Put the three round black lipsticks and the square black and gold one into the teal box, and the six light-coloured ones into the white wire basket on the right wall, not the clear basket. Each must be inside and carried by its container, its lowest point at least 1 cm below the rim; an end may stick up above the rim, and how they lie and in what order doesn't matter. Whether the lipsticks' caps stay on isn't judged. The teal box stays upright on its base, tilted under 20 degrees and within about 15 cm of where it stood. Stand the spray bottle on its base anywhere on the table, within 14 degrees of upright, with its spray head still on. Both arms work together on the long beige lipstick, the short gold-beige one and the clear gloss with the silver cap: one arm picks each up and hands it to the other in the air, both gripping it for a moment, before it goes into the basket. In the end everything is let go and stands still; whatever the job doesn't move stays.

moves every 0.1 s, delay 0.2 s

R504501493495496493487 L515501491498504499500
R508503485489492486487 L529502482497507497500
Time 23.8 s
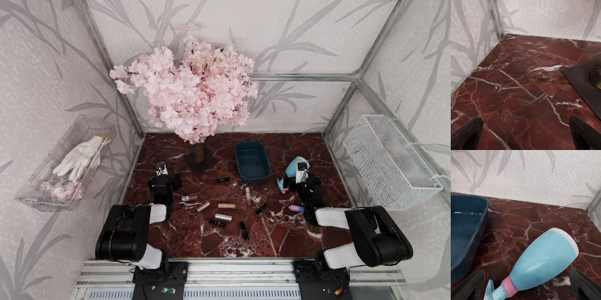C551 R580694377498530595599486506093 L425700374469541586595505532093

R513507473481483476476 L552504466494513495500
R516513464474475470483 L565505455492517493500
R514525459468465467480 L571508448489518493500
R509536454464458468489 L570513445486517493500
R503544450462451472489 L567519443484516494500
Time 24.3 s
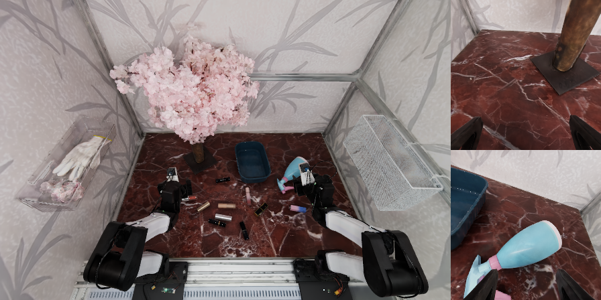C551 R587692370495546589590464524059 L448698363492544589600499510093

R498546446463446477494 L564522441483514495500
R494538450469444487500 L561523442483513496500
R492532452474444495500 L559519445485512496500
R487523453482447508500 L551516455487509498500
R484517454487449519500 L544517462488507500500
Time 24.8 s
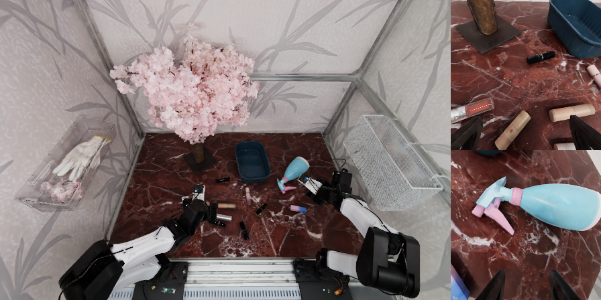C551 R594707357476581554551463578048 L481705339524559577597490478093

R479516458489461523500 L524521475490502504500
R474515463489472523500 L508523485493499506500
R474505472493483517500 L498514495497497505500
R479497481496490513500 L497504501499496503500
R486491489498495509500 L498498503501497501500
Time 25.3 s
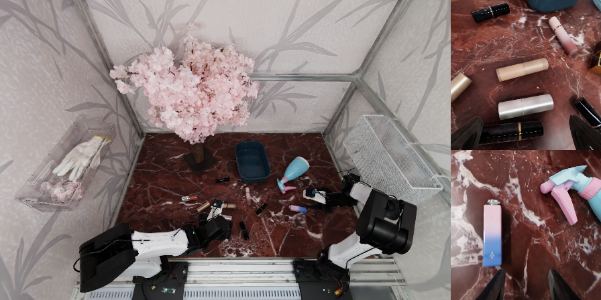C551 R593717345446580525518483597048 L493714327529571565595490469093

R488492491497497508500 L498497503501497501500
R489493492496498508500 L498496503502498501500
R490493492496499507500 L498496503502498501500
R491494492496500506500 L499497503
R493497492496500505500 L500497502
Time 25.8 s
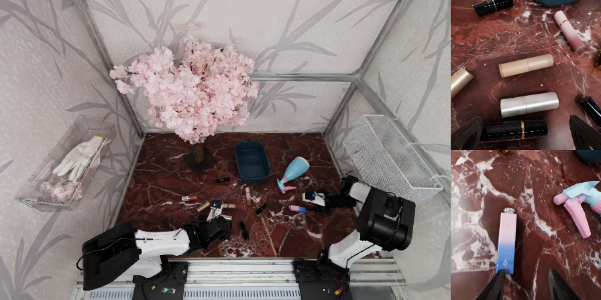C551 R591715344442578523514481597048 L492714327527571565595490471093

R495498494496500503500 L501498502
R497499496497500502500 L500499501
hold
hold
hold
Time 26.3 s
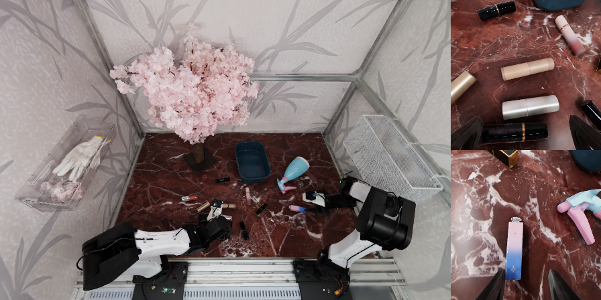C551 R589714342438576520515486598048 L492713328527570566595490472093

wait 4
R500507497497502501500 L498508499498500503500
R499513494493503503500 L496515498497500507500
R497518491490503504500 L494520497496500509500
R496520490489502505500 L493520497496500509500
R497517491491502504500 L493517497497500507500
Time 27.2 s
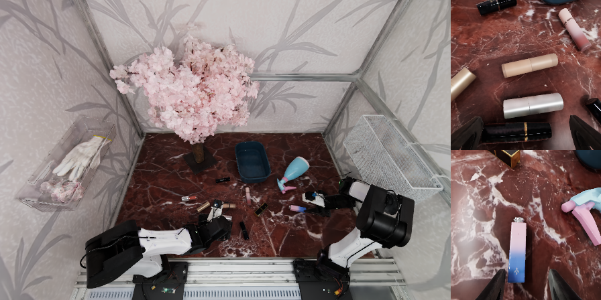C551 R588717341436575516516492598048 L491717327523573564596495472093

R497514491493501503500 L494514498497500506500
R499509494495501502460 L495510498498500504460
R499507495496501501460 L496508499499500503460
R500505496497501501471 L498506498499500502460
R501504497498501500482 L498505498499500502460
